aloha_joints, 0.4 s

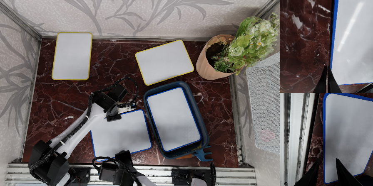R joints 79 101 64 -40 9 -29, 97 38 42, 20 17 -96, 94 25 24, 40. L joints -34 119 89 -63 2 42, 310 91 35, -7 0 -100, -97 -25 7, 0. Camera 252 -37 828, 20 0 -98, 2 -100 0
[-0.585, 2.069, 1.549, -1.103, 0.033, 0.729, 0.00, 1.371, 1.765, 1.118, -0.707, 0.153, -0.498, 0.44]

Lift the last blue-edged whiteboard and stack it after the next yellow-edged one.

[-0.581, 2.109, 1.458, -0.971, 0.035, 0.733, 0.00, 1.348, 1.841, 1.052, -0.599, 0.114, -0.512, 0.44]
